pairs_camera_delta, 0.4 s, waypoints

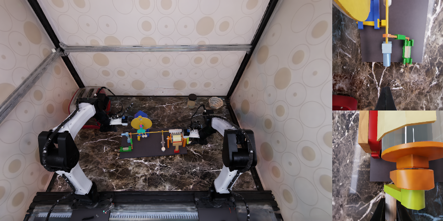R 156 190 897, -52 57 64, -7 -77 63, 13. L -295 113 856, 24 60 76, 8 77 -63, 0. Camera 885, 0 -64 -77

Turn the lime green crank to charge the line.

R: position x=+4 y=-12 z=-43 rotation rx=+0.1 ry=+0.6 rz=-1.0 grip=-12 | L: position x=+0 y=+0 z=+0 rotation rx=+0.1 ry=-0.1 rz=+0.0
